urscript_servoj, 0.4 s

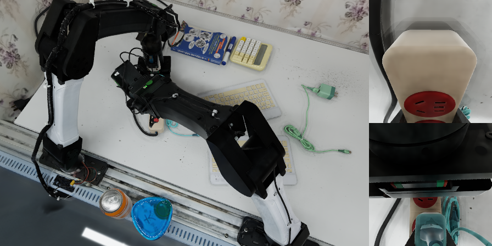R joints 67 128 100 -36 27 40, 276 145 68, 58 18 -80, 33 -94 3, 26. L joints -17 122 90 -68 9 -38, 332 173 31, -20 -11 -97, 37 -93 2, 46. Camera -82 -77 722, 41 15 -90, 35 -94 0
servoj([1.1632, 2.2313, 1.7405, -0.6359, 0.4716, 0.7017]) # right
rq_move(181) # right
servoj([-0.2934, 2.1256, 1.5768, -1.1930, 0.1590, -0.6650]) # left
rq_move(126) # left

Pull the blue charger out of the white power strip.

servoj([1.1692, 2.1679, 1.7669, -0.6542, 0.5278, 0.7018]) # right
rq_move(255) # right
servoj([-0.2901, 2.1523, 1.5657, -1.1453, 0.1055, -0.6686]) # left
rq_move(255) # left
